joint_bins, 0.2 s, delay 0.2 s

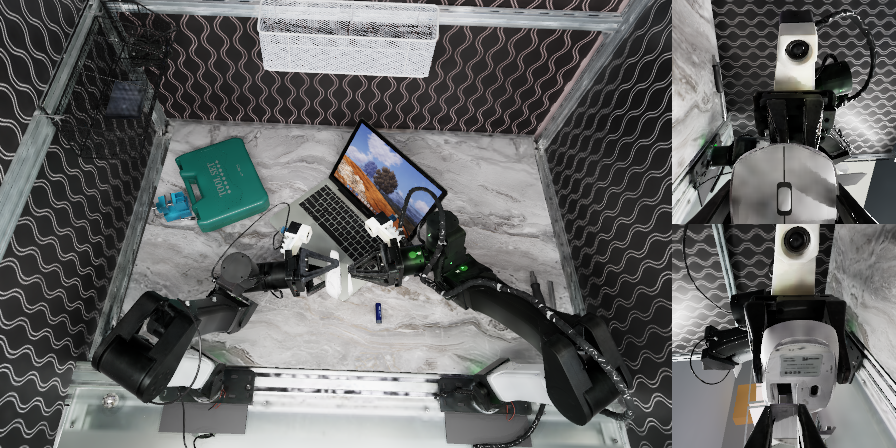R joints 32 79 40 22 -68 76, 198 -2 227, -19 98 -11, -2 -11 -99, 17. L joints -28 81 16 76 56 -100, 203 43 211, 11 -99 10, 1 10 100, 57. Camera -110 44 989, 47 -1 -88, 3 -100 2

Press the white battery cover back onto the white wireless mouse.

130 128 127 130 130 129 31 128 128 128 128 128 128 130
